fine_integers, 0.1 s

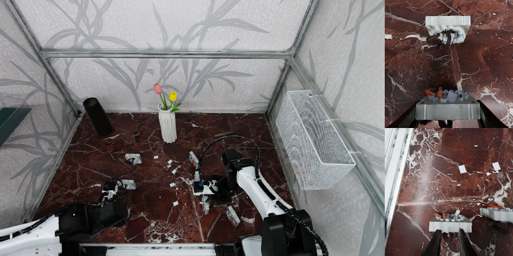R 186 -177 103, -8 54 -84, 99 15 0, 24. L 148 176 80, 53 -3 -85, -1 -100 2, 67. Camera -102 -110 867, 64 -1 -76, 0 -100 1
18555,-17695,10287,-17380,-20120,-5083,2378,14791,17568,7960,29928,-109,8651,6708

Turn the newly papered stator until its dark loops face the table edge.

18594,-17687,10289,-17381,-20118,-5077,2480,14736,18116,6368,30210,-237,8739,2659
